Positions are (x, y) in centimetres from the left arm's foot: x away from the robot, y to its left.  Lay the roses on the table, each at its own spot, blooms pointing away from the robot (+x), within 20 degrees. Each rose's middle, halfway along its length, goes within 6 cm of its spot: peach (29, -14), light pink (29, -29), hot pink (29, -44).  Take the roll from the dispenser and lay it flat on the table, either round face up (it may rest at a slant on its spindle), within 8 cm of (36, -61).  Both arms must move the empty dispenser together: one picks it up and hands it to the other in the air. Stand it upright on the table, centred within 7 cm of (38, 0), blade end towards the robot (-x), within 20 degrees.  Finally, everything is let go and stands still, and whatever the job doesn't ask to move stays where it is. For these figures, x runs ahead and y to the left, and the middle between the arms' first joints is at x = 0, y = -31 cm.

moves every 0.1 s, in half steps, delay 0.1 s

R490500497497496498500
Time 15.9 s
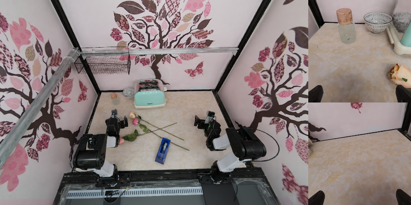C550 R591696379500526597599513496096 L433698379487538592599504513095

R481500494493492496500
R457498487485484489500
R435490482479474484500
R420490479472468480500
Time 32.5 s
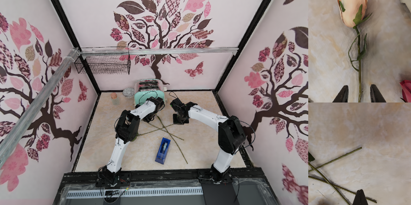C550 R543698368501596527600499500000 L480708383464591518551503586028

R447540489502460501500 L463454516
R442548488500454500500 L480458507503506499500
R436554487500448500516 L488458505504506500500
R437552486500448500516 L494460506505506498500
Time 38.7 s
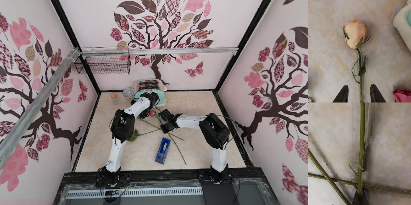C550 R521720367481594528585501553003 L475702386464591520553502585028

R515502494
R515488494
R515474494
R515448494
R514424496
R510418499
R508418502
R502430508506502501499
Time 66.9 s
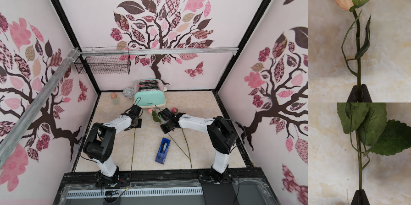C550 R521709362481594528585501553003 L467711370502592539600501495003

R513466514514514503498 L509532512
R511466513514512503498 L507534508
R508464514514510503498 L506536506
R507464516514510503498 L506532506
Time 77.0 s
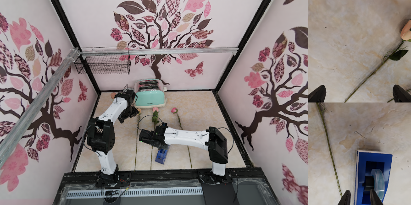C550 R512696327514593533595497470028 L454691371491599511580501560088

R523470471503506502500
R521470475503504502500
R521472475503504502500
R519474478
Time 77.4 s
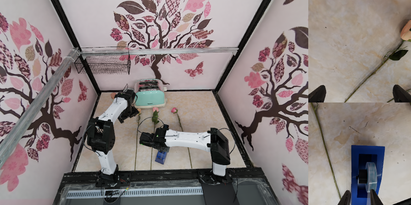C550 R514695324514593533594497467028 L454691371491599511580501560088

R518474480
R517474482503502502500
R517474486
R516472488
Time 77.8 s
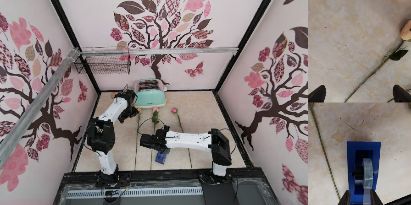C550 R514695323515593532594497465028 L454691371491599511580501560088

R514472492
R514474492
R514474492
R514474492
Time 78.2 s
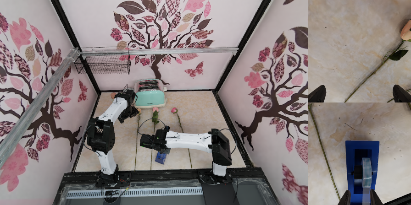C550 R515695322515593532594497465028 L454691371491599511580501560088

R510476494
R508486498
R506496501
R503502504
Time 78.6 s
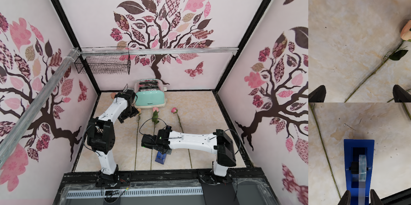C550 R516692321513594533594499465028 L454691371491599511580501560088

R500500504
R500500504
hold
hold
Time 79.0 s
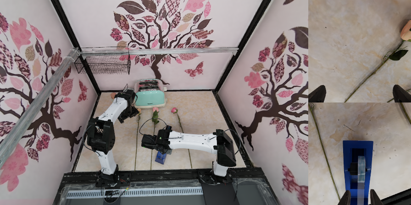C550 R516692321514593534594498465028 L454691371491599511580501560088

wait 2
R502512505
R504522509500502500500
R506540515500504500500
R504552521501506503500
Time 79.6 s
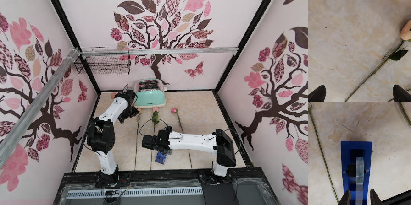C550 R518694321515593534594497465028 L454691371491599511580501560088

R500550521501506503500
R496546519500504504500
R489532515
R491526511
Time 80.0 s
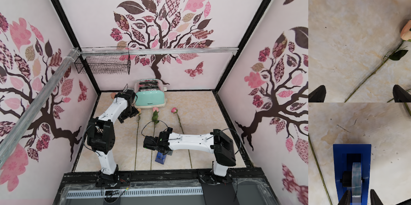C550 R519700322515593534593498464028 L454691371491599511580501560088

R492518510
R495516509
R498516508499502497473
R501516507499502497473
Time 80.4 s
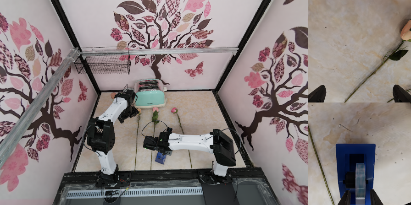C550 R518700323513593534593500464012 L454691371491599511580501560088

R501514507499502497489
R499512506499502497490
R499512506498502499490
R500498504
R502484505
R500450504
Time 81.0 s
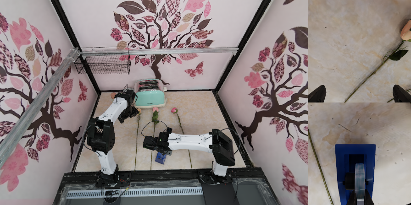C550 R518700323514593534593499463011 L454691371491599511580501560088

R500420504
R500408500
R499412497
R505438496
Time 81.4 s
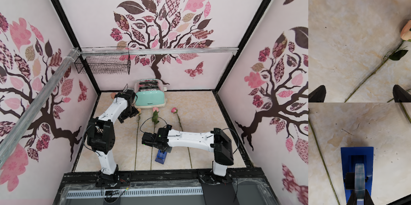C550 R516692325515593533593499462011 L454691371491599511580501560088

R511456492
R514468492
R508470493
R505470496
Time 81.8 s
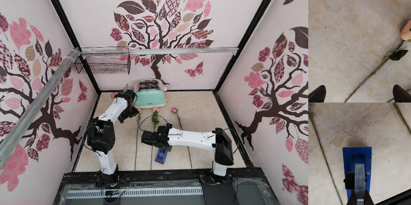C550 R517690324517593532592497462011 L454691371491599511580501560088

R503470495
R502472497
R499474497504498505490
R500480500
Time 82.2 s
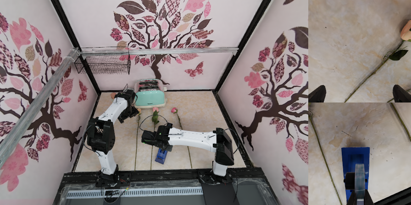C550 R518688324516593533592497462011 L454691371491599511580501560088

R500490500
hold
R499504497
R497504496
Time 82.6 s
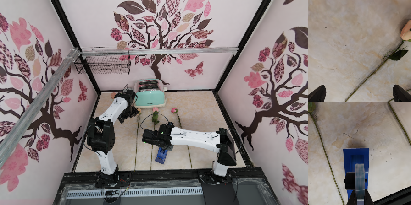C550 R518686324515593534593499462011 L454691371491599511580501560088

R499504497
R499504497
R498504499
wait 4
R513502510502500505490
R527502517504502509490
R550500533509504517490
R561492550511506525490
R563490560516506529490
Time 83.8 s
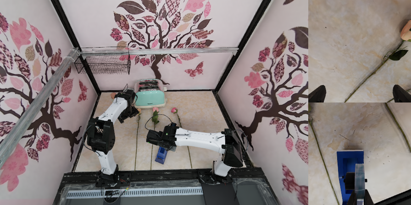C550 R526688326511593536592504461011 L454691371491599511580501560088

R557496562516504532490
R551504560518500533490
R550508562518500533490
R526504549515498527490
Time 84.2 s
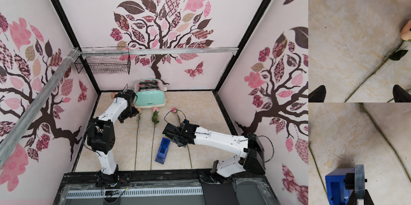C550 R540689334502590543588519457011 L454691371491599511580501560088

R518504549513496530490
R520510550514496533490
R540520556515498536490
R521508544513496530490
